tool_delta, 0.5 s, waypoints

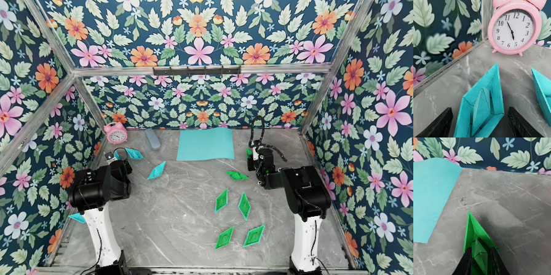R 207 866 608, -12 51 85, 99 0 14, 21. L -488 880 582, -52 35 78, 83 0 56, 66. Camera 910, -2 76 65, 100 3 0

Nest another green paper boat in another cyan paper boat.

R483499502500494500487 L500500500500500500481
